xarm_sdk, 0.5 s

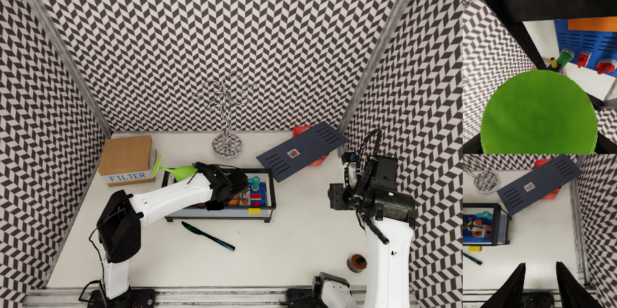R 235 -344 269, 58 0 -82, 0 -100 0, 46. L 336 102 205, 70 55 -46, -70 39 -60, 79. Camera -119 -37 889, 63 0 -78, 0 -100 -1
right.set_servo_cartesian([234.7, -344.5, 268.6, -180.0, -35.3, 0.1])
right.set_gripper_position(407)
left.set_servo_cartesian([336.3, 101.9, 205.3, -127.4, 41.1, -78.3])
left.set_gripper_position(702)

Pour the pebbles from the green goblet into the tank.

right.set_servo_cartesian([234.4, -344.3, 268.4, -180.0, -35.2, 0.1])
right.set_gripper_position(409)
left.set_servo_cartesian([332.0, 114.3, 208.7, -125.3, 47.7, -76.8])
left.set_gripper_position(648)
